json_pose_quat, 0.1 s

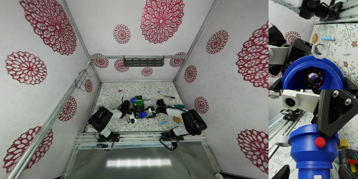R 186 -62 114, -17 95 -28, 97 21 13, 71. L 176 -10 124, -21 -96 -20, -25 25 -93, 84. Camera -137 65 878, 65 -1 -76, -2 -100 0
{"right": {"position": [0.186, -0.062, 0.114], "rotation": [0.433, -0.471, -0.646, -0.416], "gripper": 0.071}, "left": {"position": [0.176, -0.010, 0.124], "rotation": [0.165, 0.033, -0.774, 0.610], "gripper": 0.084}}

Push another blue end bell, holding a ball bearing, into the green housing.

{"right": {"rotation": [0.432, -0.471, -0.647, -0.416], "gripper": 0.031}, "left": {"gripper": 0.043}}
